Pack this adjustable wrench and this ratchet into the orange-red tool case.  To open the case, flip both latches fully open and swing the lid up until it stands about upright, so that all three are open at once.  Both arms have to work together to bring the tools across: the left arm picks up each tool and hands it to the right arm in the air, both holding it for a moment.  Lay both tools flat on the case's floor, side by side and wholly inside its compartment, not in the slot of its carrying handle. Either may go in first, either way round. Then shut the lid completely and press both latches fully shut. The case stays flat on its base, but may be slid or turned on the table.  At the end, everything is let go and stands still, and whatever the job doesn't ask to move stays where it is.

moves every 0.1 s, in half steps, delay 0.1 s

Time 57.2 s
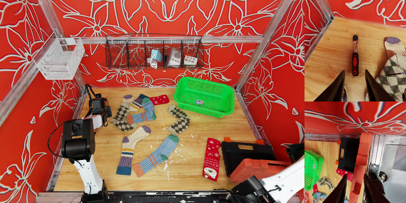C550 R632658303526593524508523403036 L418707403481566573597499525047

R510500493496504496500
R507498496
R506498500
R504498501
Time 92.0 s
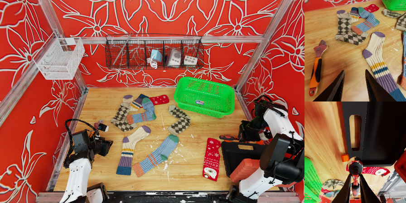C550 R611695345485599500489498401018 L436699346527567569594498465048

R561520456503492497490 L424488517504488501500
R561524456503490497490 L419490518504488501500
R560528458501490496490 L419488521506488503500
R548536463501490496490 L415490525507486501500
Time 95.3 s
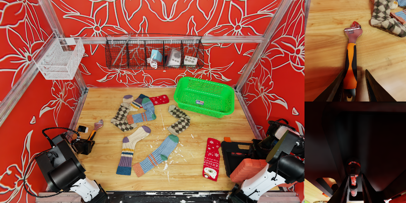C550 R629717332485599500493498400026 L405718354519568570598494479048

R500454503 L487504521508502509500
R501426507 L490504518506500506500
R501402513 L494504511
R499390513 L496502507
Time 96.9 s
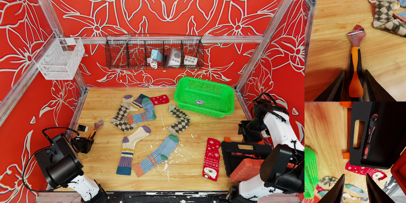C550 R609690345494600507502507400046 L403718357517566573597499478048

R484476513509506492500
R487476513509506492500
R487474513511504492500
R489474514511504492500
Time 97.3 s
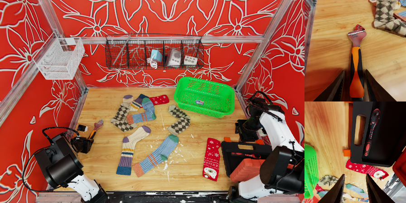C550 R605689345496600507502507400046 L403718357517566573598499478048

R487472516511502492500
R493476516511504492500
R497476514510504493500 L501502499500502500460
R503476511510504493500 L501502499500502500460
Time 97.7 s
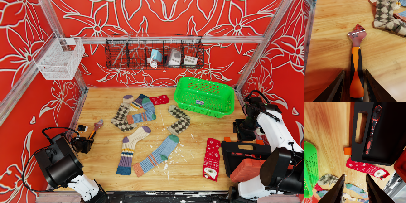C550 R603688346498600508502508400046 L403718357517566573598499478038

R503476511510504493500 L504502499500502500472
R503476511511502494500 L504502499500502500473
R503476511511502494500 L504502499500502500473
R503478511510502496500 L504502499
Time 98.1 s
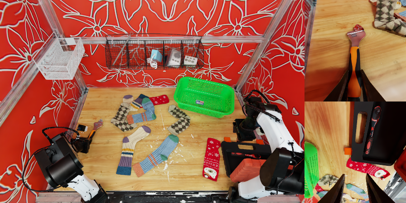C550 R603688346499600509501509400046 L403718357517566573598500478028

R501486510506502497500 L504502499
R501494507 L504502499
L504502499
L504502499
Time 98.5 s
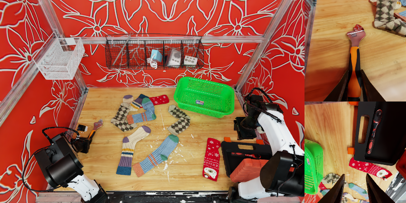C550 R603685347501599513501513401046 L403718357517566573598500478028

L504502499
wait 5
R499504499
R499504499
hold
hold
hold
hold
L501490499
L501482499
L501460499
L500440500
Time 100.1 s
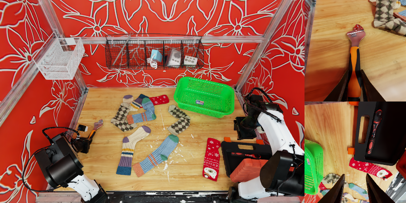C550 R603685348501599513501513401046 L403718357518566573597499477028

L494442503
L484448513507498504490
L476452521513498510490
L474452525514498511490
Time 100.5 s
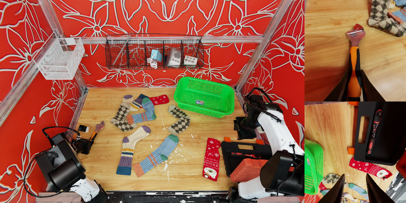C550 R603685348501599513501513401046 L406717354521570569597493477028

L474452525514498511490
L473452524514498511490
L474454525516498510490
L477460525516498510490
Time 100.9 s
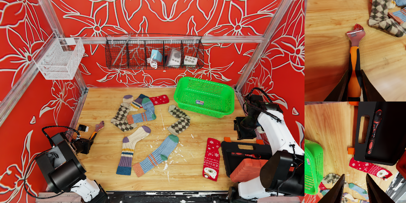C550 R603685348501599513501513401046 L406716354521570568597494477028

L483470520513500507490
L489482514510500504490
L493488510508500503490
L497492508507500501490
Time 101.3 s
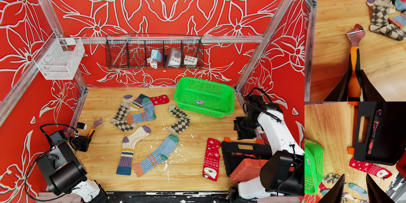C550 R603685348501599513501513401046 L404712356518568571597498477028

L500494506
L503498503
L504500499
L504502499
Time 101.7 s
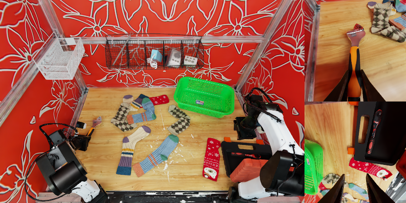C550 R603685348501599512501512401046 L403711358517566573597500478028

L506502497
L504504496
L503504497
L503504497
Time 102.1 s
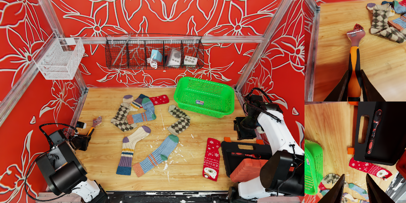C550 R603685348501599512501512401046 L403711358517566573597499477028

L503504497
L503504497
L501504496
L503504497
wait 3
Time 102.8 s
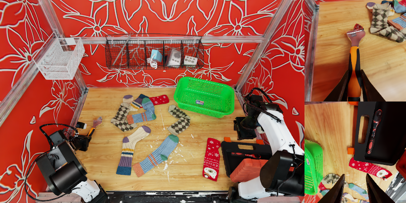C550 R603685348501599512501512401046 L404712357518566573597499477028

hold
L507472499
L517444497
L534426494
L548424495
L552432493493500499490
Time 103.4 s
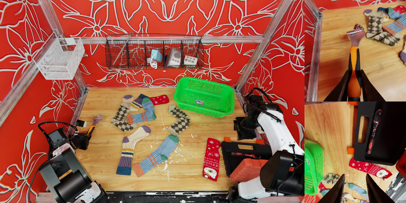C550 R603685348501599512501512401046 L407703357517564575597501477028

L558452487489500497490
L562464486489502497490
L569472485489504497490
L572486485489508500490
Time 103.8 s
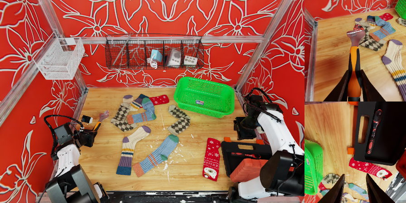C550 R603685348501599512501512401046 L419693356522563575596500471028

L574498483490510501490
L575510482490512501490
L551518483487506501490
L550518485489506503490
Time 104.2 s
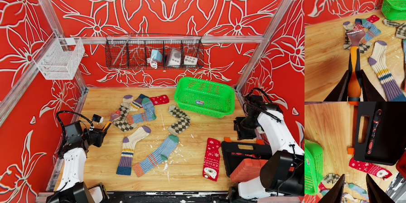C550 R603685348501599512501512401046 L433690354531563572592500461028

L555516487492508503490
L571514486493512504490
L551510492496508504490
R473496507500492500500 L547508496497506506490
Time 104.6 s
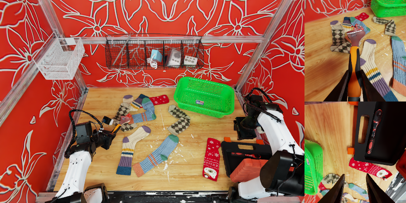C550 R603685348501599512501512401046 L446691351539564566587498451028

R443492514501482501500 L550510496497506506490
R421488520500476503500 L565508497499508507490
R442486515500484503500 L547504502501506507490
R443482520501486504500 L544500507504504507490
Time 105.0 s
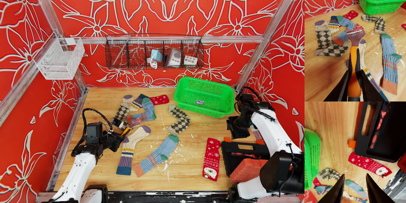C550 R594685349499599512512512401046 L458693348546566560582496442028

R438478522503484503500 L548498509504504507490
R421476525503478503500 L565498509507508507490
R439480521501484504500 L549498510506504506490
R442482518501484504500 L547500516506502506490
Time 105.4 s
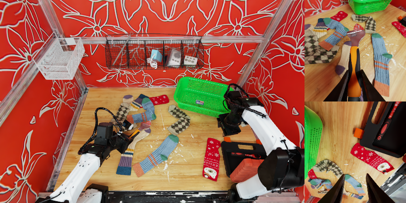C550 R583684352496599512523512403046 L470693345551566555575496434028

R438480520501484504500 L551502517506502506490
R419478524501478504500 L566502516507506507490
R436480521501484504500 L552496519508504506490
R439482518501484504500 L552488524510502504490
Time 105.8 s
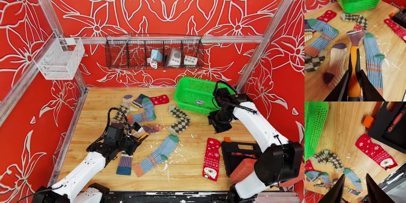C550 R572682355494599511534513407046 L480695342556568548569495428028

R436484515499482504500 L559480529514504503490
R418480519500476506500 L576476529514508503490
R435484517500482506500 L564472530516506501490
R445492507497486503500 L565470534516504499490
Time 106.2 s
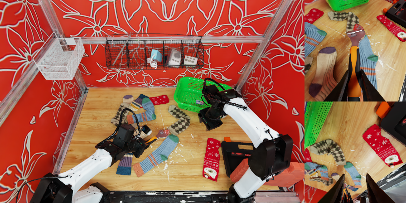C550 R561680357491599510544513411046 L491697340559570541562494422028

R448498498494488503500 L569472533516504499490
R435502497492488503500 L585474531516508499490
R448500498494492503500 L569474530516506499490
R453506493492496503500 L568476531517502497490
